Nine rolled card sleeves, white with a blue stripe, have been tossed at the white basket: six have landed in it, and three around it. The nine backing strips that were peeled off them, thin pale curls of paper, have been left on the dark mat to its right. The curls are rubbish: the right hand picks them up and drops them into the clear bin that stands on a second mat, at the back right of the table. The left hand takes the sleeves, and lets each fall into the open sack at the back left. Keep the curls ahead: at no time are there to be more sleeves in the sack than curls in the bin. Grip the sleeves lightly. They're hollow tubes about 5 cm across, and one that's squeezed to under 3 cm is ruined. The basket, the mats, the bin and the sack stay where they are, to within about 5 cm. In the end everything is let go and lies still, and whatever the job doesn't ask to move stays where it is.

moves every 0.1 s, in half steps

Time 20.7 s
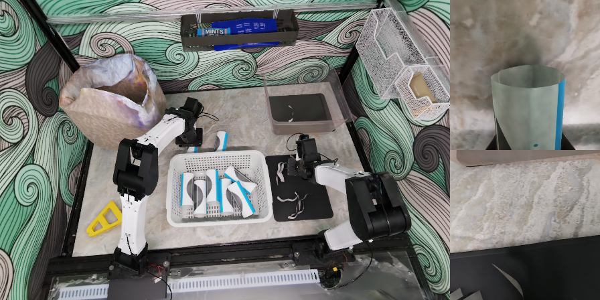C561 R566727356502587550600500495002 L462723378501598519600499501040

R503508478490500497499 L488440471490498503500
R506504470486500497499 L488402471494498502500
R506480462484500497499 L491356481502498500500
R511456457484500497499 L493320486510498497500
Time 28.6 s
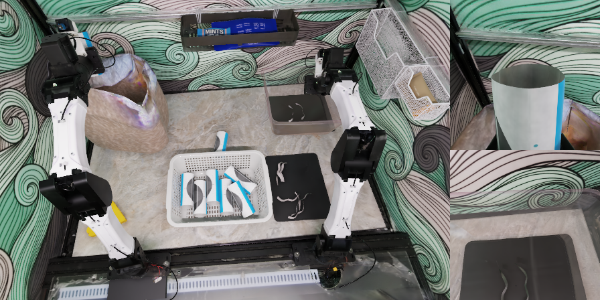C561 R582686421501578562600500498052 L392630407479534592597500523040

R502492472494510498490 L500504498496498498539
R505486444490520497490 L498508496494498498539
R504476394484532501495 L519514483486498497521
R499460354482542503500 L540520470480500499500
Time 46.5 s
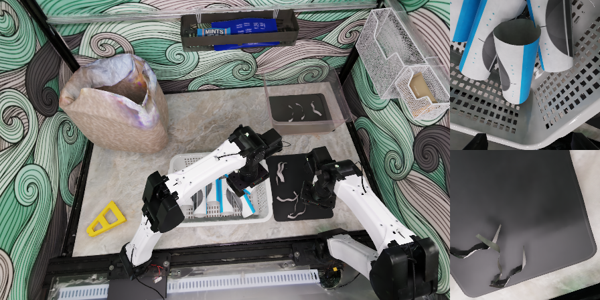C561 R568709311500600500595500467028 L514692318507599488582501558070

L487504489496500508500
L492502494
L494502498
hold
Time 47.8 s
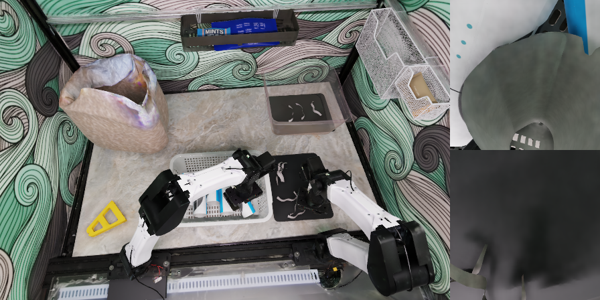C561 R568725311500600501595501468028 L511717314503599487586505551070

R500534508504502500500 L508514531513506489500
R500524506502502500500 L502506526510504493500
R500516502500502500500 L497504524506502494500
R500510502 L495500522506502496500
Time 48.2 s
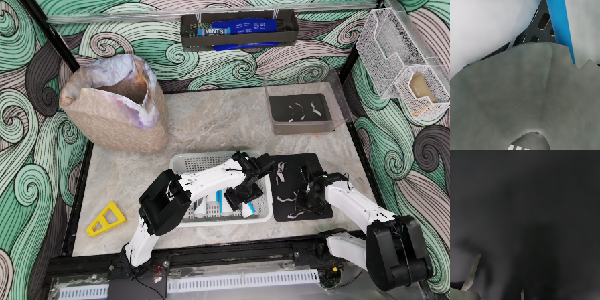C561 R568728312499600501595501468028 L512719315505599488587502550070

R500508498498500500500 L495498520506500496500
R502510498 L495496518506500496496
R502510498 L495496518504500496495
R502510498498500500482 L495494518504500496481
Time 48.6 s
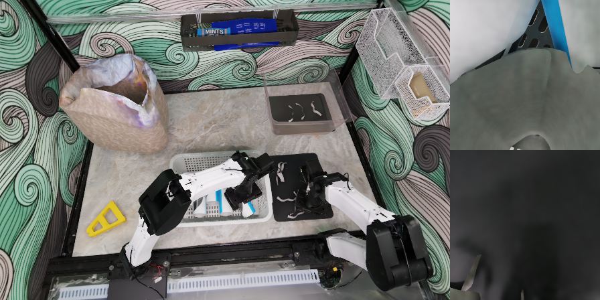C561 R568728311500600501595500468024 L512720315505599488587502550062

R500510498498500500482 L497494518506500496484
R500510498498500500481 L497494514504500498481
R500510498498500500490 L500492508504500498488
R500510496 L500488502502500498493
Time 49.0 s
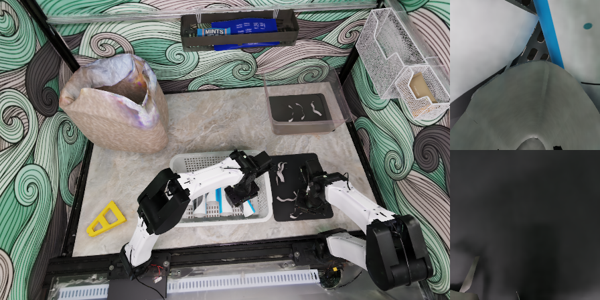C561 R569728312500600501595500468003 L511720317505599489587501550041

R500510496 L496490500502500502500
R500508494 L490474501500500504500
R500508492496500500498 L484460503498500506500
R503502482492500500498 L480422507
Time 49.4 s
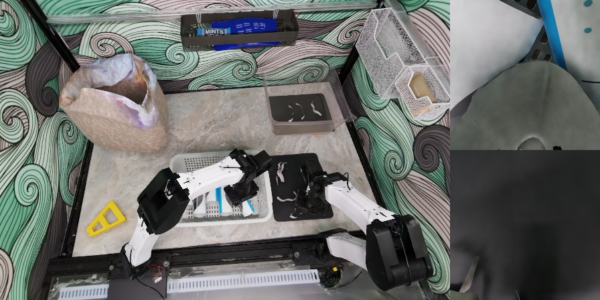C561 R569728312500600501595500468003 L510718317504599489587502549040

R506496474488500497498 L481390511500500500500
R508466464484500497498 L487354511504500492500
R511438455482500497498 L490332507507500488500
R508384466496500500498 L498346508511500485500
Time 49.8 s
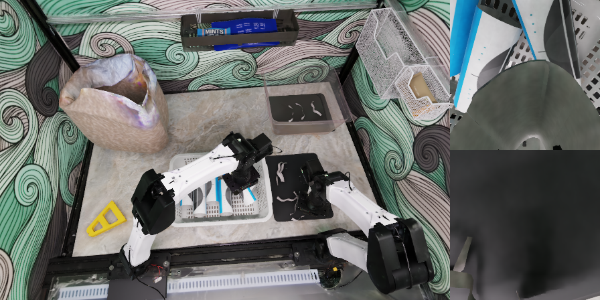C561 R569724308500600497595499467003 L511698322510599494586494550040

R505344484510500503498 L504372506511502483500
R500350504522500503498 L498428498505502490500
R499376512522500503498 L496466494
R502432500510502501499 L494486492
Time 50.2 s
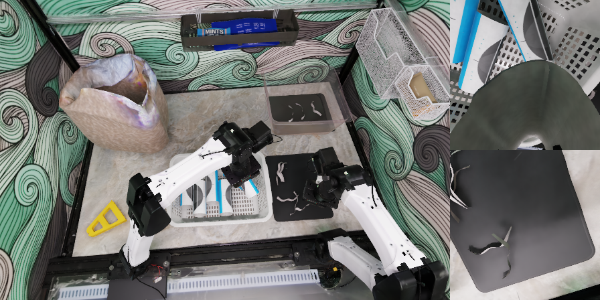C561 R568703312497599511594507468003 L511687323515599498586488549040

R504466494 L496488494
R504484492 L498486496
R504486496 L498486496
R504484500 L500486496
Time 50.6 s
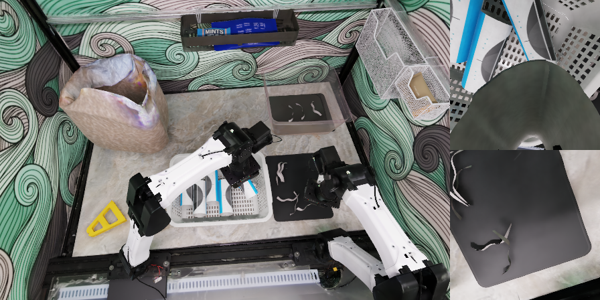C561 R568701312497599511594506468003 L511687322514599497586489549040

R502484500 L502486496
R502484502 L504488498
R502488504 L504490498
R502494502 L504494500
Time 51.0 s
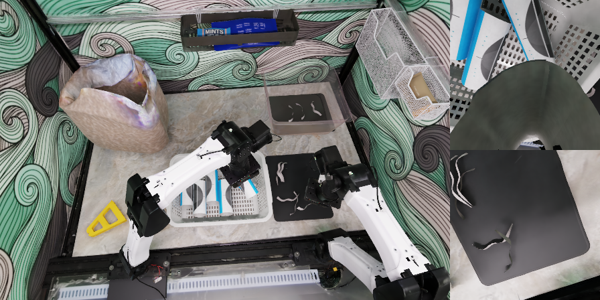C561 R568699312497599512594507467003 L511685322516599497586488549040

hold
hold
hold
hold
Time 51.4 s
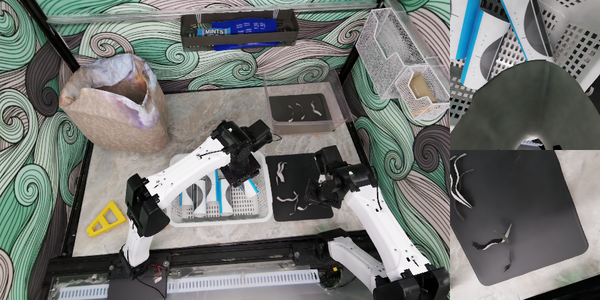C561 R568699312497599512594507467003 L511685322516599497586487549040

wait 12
R502490532506498500498 L475488521513500511500
R504480562514496499498 L449474541525502522500
R508464607522492495498 L426446572542506529500
R510456639526488494498 L406426595552508531500
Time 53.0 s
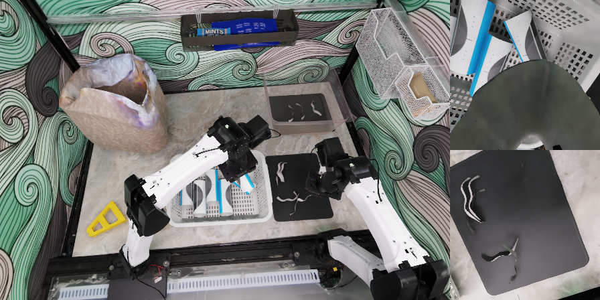C561 R568696318497599516594508468003 L508681326512599506587487547040

R512446663531484492498 L395408612560510532500
R516444675533482492498 L389394618564512532500
R515442679537480490498 L389382622566514528500
R517446681535478490498 L390376622567516526500
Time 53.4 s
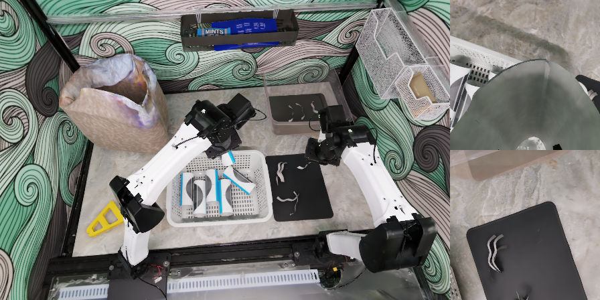C561 R570687344499596529596508474003 L494668343501594533590485540040

R515452681535478490498 L392378622567516526500
R517454683533480490498 L398378624567516524500
R517460685535480490498 L400380626565516522500
R517464687535480490498 L400382626563516522500
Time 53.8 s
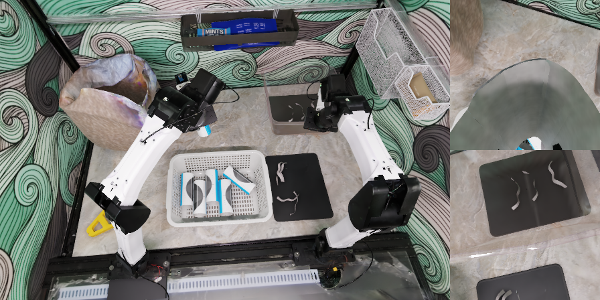C561 R572680372500590543598508484003 L477651361496581559594483530040

R517474687535480490498 L398390624559518524500
R517480689535480490498 L398394622557518523500
R515494689535480490498 L397400620555520523500
R515504691535480490498 L399402618553522523500
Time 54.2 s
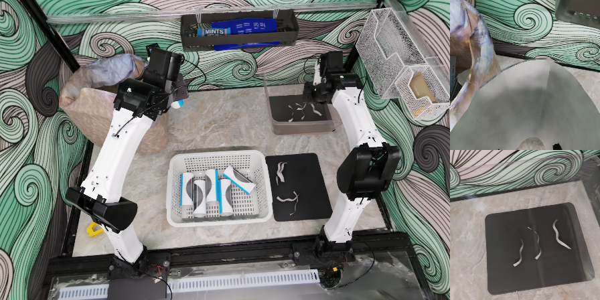C561 R574677404501582558600504493003 L454637381492563577597487521040

R514520669531480492498 L395408614549522521500
R513532649528482494498 L395412612549524519500
R512536607520484495498 L387430609545522519500
R509530581516488495498 L383448613541520518500
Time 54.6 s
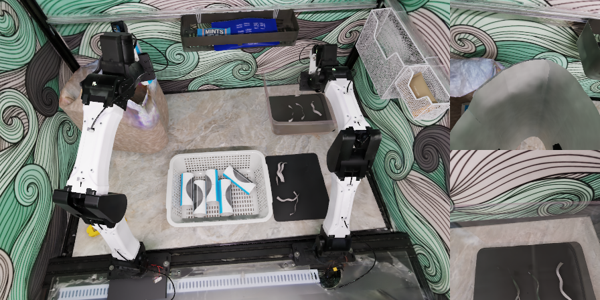C561 R576683424500576565600501500003 L432628395491547588599492514040

R507518549512490497540 L390482602531516518500
R506508530510494499540 L399502588523514515500
R505504520508494500536 L426512560515510513500
R505506518506496500512 L445520543511506511500
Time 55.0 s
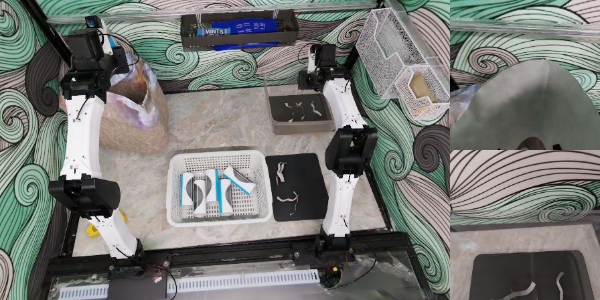C561 R576684427499575566600499502049 L413630405489542590599497513040

R505506516506496500506 L476514531508506508500
R505506516506496500500 L492508528508506506500
R505506516506496500500 L499496524510504505500
R505510512 L499494522510504503500
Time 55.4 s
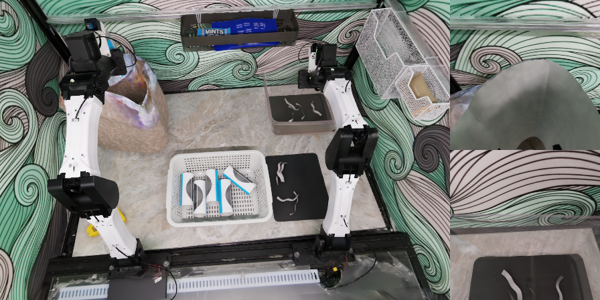C561 R576683428499573568600499503052 L411632406489542590599499512040

R504512508 L499496522510502503500
R500516504 L499496522510502503500
R498518500 L497498518508502502500
R498514498 L497502514
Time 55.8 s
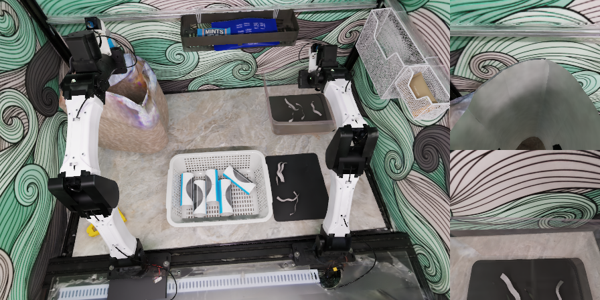C561 R577685430498572569600499504052 L411632408490539592599500511040

R498506498 L498502508
L498498504
hold
hold
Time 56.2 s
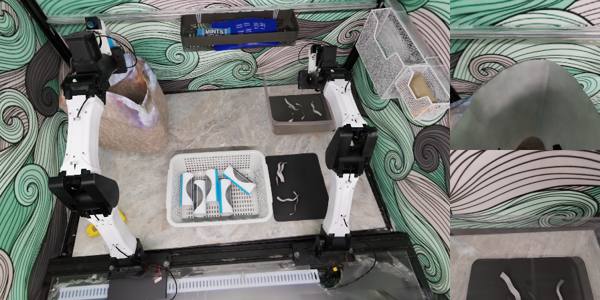C561 R577685429498573569600499504052 L411632409490538592599500510040

hold
hold
R500492474496504500490 L498502498498498500538
R501486450492506500490 L498504496496498500538
